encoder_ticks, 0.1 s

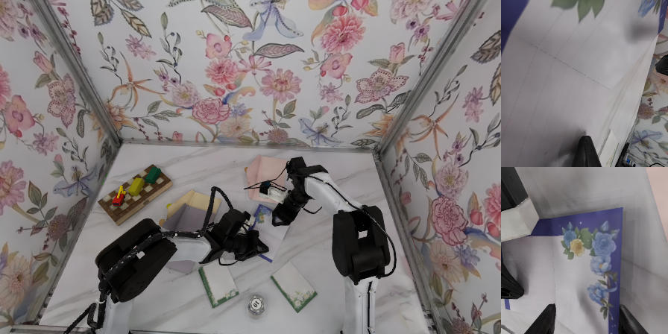R joints 16 125 98 -61 -22 -43, 389 -123 46, -7 38 -92, 86 -45 -25, 55. L joints -43 119 57 19 31 -65, 291 -79 11, 12 -80 -59, 7 -59 81, 0. Camera -41 -37 861, 62 2 -78, 5 -100 1
2230,3465,3158,1357,1795,1555,55,1563,3400,2694,2265,2404,1313,0

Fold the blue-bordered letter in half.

2239,3479,3192,1273,1742,1558,55,1561,3405,2689,2251,2393,1314,0
